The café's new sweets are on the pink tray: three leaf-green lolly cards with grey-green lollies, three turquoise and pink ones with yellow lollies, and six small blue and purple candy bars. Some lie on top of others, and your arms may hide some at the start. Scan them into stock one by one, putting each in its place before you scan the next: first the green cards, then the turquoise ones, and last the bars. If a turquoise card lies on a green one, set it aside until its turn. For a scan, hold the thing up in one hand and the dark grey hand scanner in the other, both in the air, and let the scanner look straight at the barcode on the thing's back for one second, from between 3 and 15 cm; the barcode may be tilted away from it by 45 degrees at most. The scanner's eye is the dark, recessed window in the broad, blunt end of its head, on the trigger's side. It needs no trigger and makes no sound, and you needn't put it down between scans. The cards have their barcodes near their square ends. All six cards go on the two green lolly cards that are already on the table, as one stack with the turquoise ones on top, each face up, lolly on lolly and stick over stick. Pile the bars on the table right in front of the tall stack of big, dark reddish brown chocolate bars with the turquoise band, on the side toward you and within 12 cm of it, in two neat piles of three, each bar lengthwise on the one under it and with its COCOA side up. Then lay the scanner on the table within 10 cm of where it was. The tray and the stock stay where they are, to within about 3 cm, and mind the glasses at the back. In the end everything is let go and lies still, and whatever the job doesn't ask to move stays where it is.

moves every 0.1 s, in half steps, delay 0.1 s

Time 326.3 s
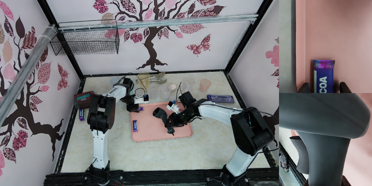C552 R531704343431571488568569525033 L489716381541591502509498400034

L498500501498500501475
L499498503500500500487
L499498503500500500493
L499498503500500500493
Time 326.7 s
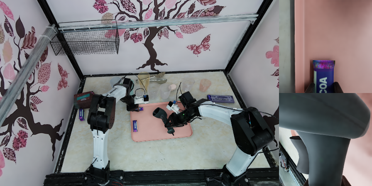C552 R531704343431571488568569525033 L489716381541591501509498400023

L499498503500500500493
L501482502
L500466500500498500490
L503450497499490496490
L504438494498482494490
L509432490496470489490
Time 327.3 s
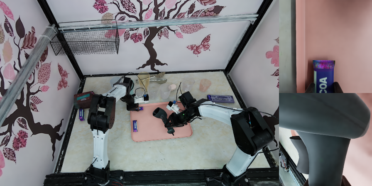C552 R531704343431571488568569525033 L489715381541591500510495401023

L513422490496460484490
L516426487494452479490
L521436481491448476490
L523444482490446474490
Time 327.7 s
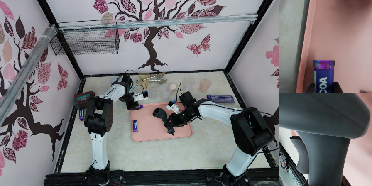C552 R531704343431571488568569525033 L489708379544590505529491405023

L526444485491446471490
L530440488493446471490
L531438492492446469490
L531436492491448467490
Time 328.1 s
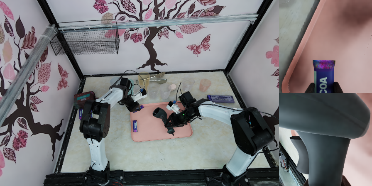C552 R531704343431571488568569525033 L490704376549586511552481417023

L529438493491448467490
L529438491491450465490
L529438493491452465490
L530436495490452463490
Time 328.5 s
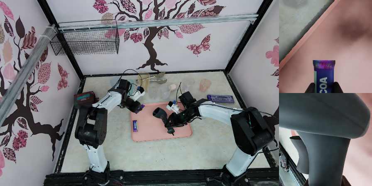C552 R531704343431571488568569525033 L492700373555582517568468434023

L528438495490454463490
L528438494490454463490
L527438492489456461490
L527436492489456461490
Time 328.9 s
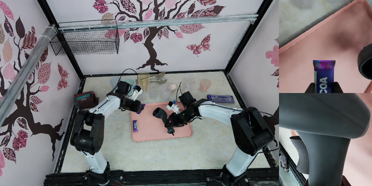C552 R531704343431571488568569525033 L494695370560576523576454454023

L528436494488458459490
L528434494488460459490
L528436494488462459490
L524440495492466462490
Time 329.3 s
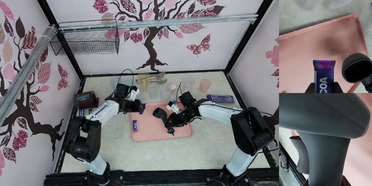C552 R531704343431571488568569525033 L496691368565570529576440476023

L523442498493470466490
L518450502499480475490
L514456503505488481490
L512464504509494486490
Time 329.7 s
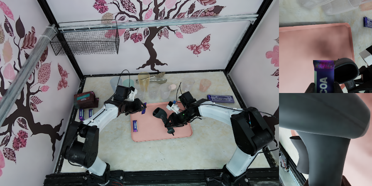C552 R531704343431571488568569525033 L498688367567566533573432490023

L510468503510498487490
L510466503511500489490
L510466503512500491490
L509470501512502491490
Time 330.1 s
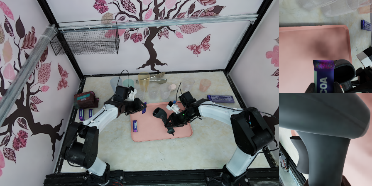C552 R531704343431571488568569525033 L498687367568564535571430490023

L507480502509502495490
L503492501
hold
hold
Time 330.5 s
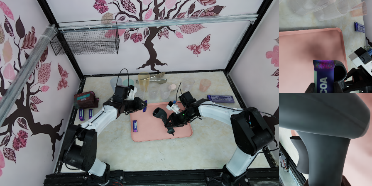C552 R531704343431571488568569525033 L499684368570561537569429487023

hold
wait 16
L473510502497496508490
L448516505495494515490
L422522509495492519490
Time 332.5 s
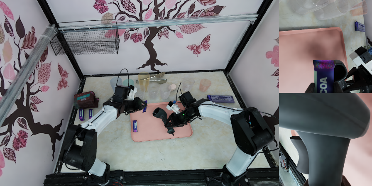C552 R531704343431571488568569525033 L497685367569563536570430488023

L406520513496490523490
L404516514498490527490
L407514515498492529490
L406510517500492528490
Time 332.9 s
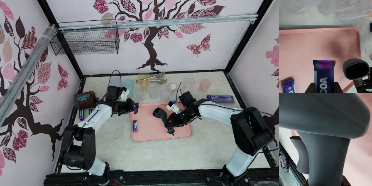C552 R531704343431571488568569525033 L483690368560571537578438494023

L404512518500492528490
L428512513498494522490
L430514512496494523490
L424516515497494525490
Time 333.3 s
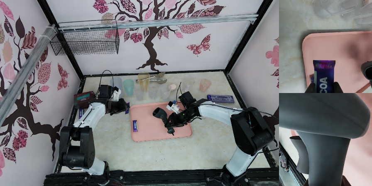C552 R531704343431571488568569525033 L471691369551577538584446497023

L406520517496490527490
L424516515496492523490
L426516514496494523490
L422516513497494525490
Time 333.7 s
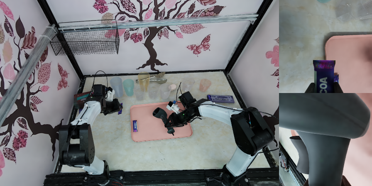C552 R531704343431571488568569525033 L460694370542582539589454501023

L406520517498490527490
L424514515498492522490
L424516515496492523490
L419514517497492525490
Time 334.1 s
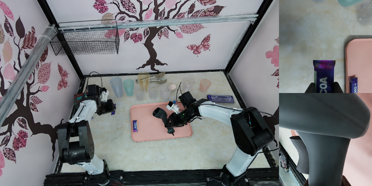C552 R531704343431571488568569525033 L448697372531586540593464505023

L402518519496488527490
L422514513496490523490
L422514513496492523490
L417514513497492525490
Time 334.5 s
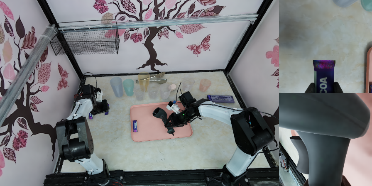C552 R531704343431571488568569525033 L437700373521589540596474509023

L400518518498488527490
L420514514498490522490
L419512519501490523490
L414510523501490525490
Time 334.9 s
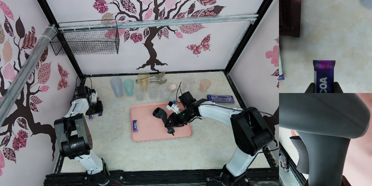C552 R531704343431571488568569525033 L426703373511592538598483513023

L402512525502488527490
L417508524503490525490
L431512521504492522490
L442514521503494518490
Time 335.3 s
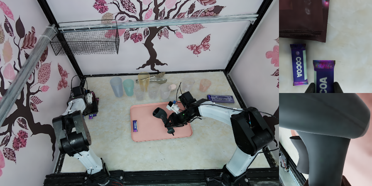C552 R531704343431571488568569525033 L417705374502592538598491516023

L443520518502494516490
L448522514501492514490
L454514514501494513490
L466514513502494510490
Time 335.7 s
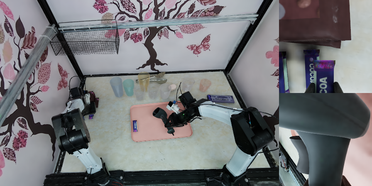C552 R531704343431571488568569525033 L412708375497592539598496517023

L471520509501494508490
L475522508501494508490
L478524504500494506490
L478530500498494505490
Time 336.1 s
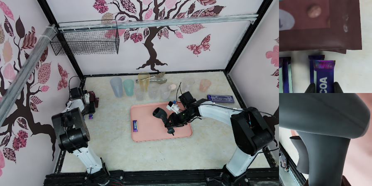C552 R531704343431571488568569525033 L410709377495591541598497517023

L480526499497494503490
L480520499497494503490
L482514498497494503490
L485512499498494505490
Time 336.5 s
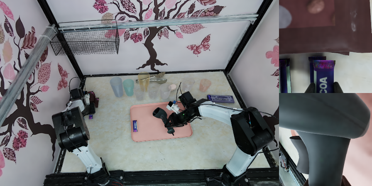C552 R531704343431571488568569525033 L410711377495591540598497518023

L484512498498494505490
L484512498497494503490
L488512496496496501490
L490508497
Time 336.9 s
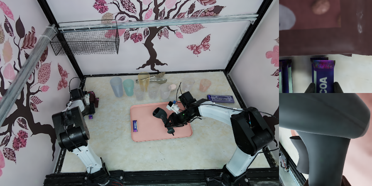C552 R531704343431571488568569525033 L409712376494592540598499519023

L496502500
L499498503
L500496504
L500496504
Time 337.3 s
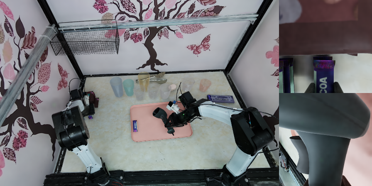C552 R531704343431571488568569525033 L408713376493592539598499519023

L501496504
L501496504
L501496502
L501496504
L501496502
L499496503
L499496503503500501518
L499496503501500502518
L499496503501500502513
L499496503
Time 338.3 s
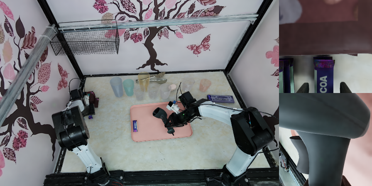C552 R531704343431571488568569525033 L408713376493592539598499519040

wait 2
L503484501
L504468500
L522454491502500499500
L543446479
L571454468504502499500
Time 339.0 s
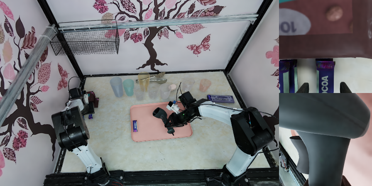C552 R531704343431571488568569525033 L409708377492591540598500520040

L589474459504504499500
L591500447
L588510451499500498500
L582506457502500499500
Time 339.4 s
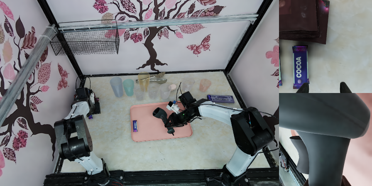C552 R531704343431571488568569525033 L423704372494590543599499516040

L583502459504500500500
L556500472504496500500
L554500473506496500500
L559502469506496500500
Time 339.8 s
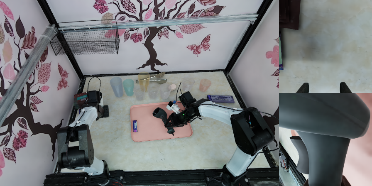C552 R531704343431571488568569525033 L435703368495589545599499514040

L575504460507498502500
L557502471
L553502471504496500500
L555504470505494502500
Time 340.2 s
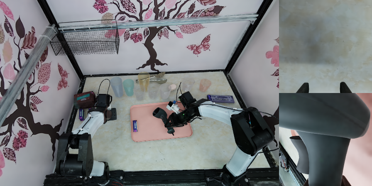C552 R531704343431571488568569525033 L446703364496588548599499511040

L570506460505496502500
L552506467
L546506469504492500500
L548506468505492502500
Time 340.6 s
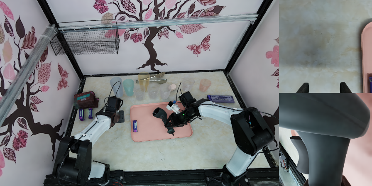C552 R531704343431571488568569525033 L457702360496587550600499509040

L566506461505496502500
L547506467503494503500
L539506468503492503500
L536508467502490506500
